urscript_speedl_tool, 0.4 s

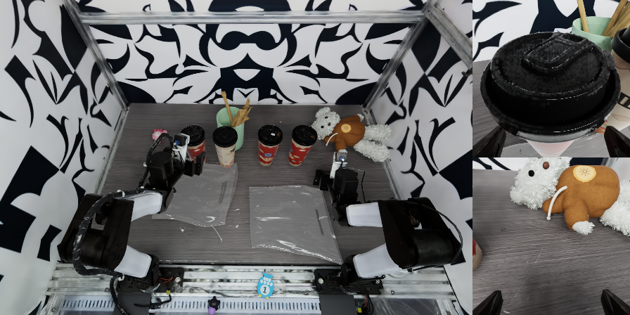R 360 799 452, 18 47 86, 98 -11 -15, 89. L -162 733 494, 33 32 89, 94 -1 -35, 89. Camera 854, 0 84 54, 100 0 0

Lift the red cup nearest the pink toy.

speedl(in_tool([0.000, 0.000, 0.000, 0.00, 0.00, 0.00]), a=5) # right
rq_move(0) # right
speedl(in_tool([0.008, -0.001, 0.030, -0.02, 0.01, 0.00]), a=5) # left
rq_move(0) # left
